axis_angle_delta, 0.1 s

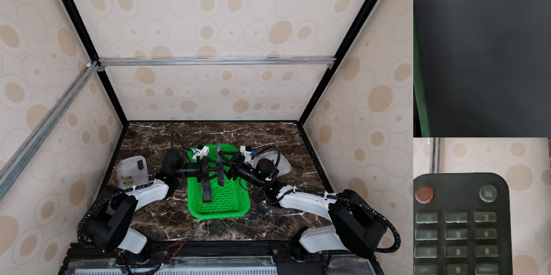R 296 -5 244, 56 83 -1, -1 -1 -100, 72. L 245 5 250, 1 -100 1, -1 1 100, 47. Camera -129 65 881, 65 -1 -76, -1 -100 1

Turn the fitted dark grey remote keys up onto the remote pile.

right position: 0.0 0.2 0.5; rotation: 0.68 -0.60 0.43 1.1; gripper: 7.2
left gripper: 0.3
